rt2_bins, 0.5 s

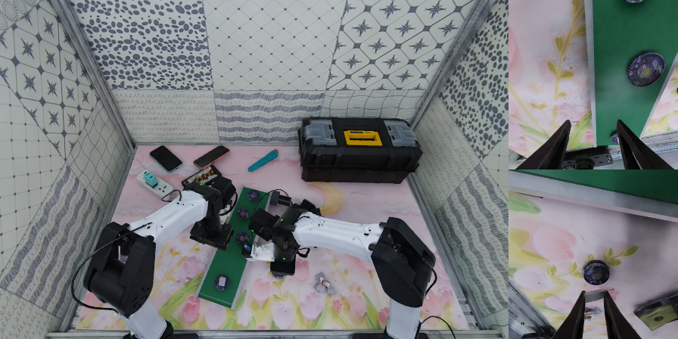R 205 -26 54, 0 -1 -100, 99 -15 0, 22. L 262 175 85, -2 1 -100, -35 -94 0, 60. Camera -111 59 887, 64 0 -77, 0 -100 0

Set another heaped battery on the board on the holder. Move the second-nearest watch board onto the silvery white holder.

0 133 125 119 128 128 128 204 129 128 128 127 128 128 84
